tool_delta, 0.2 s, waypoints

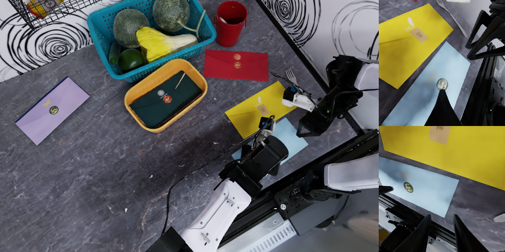R 346 700 205, -20 95 -25, 67 31 67, 41. L 234 704 144, 53 71 46, 85 -40 -35, 0. Camera 743, 0 96 30, 100 0 0

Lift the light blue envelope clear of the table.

R503511516498501500501 L492495510501499499500
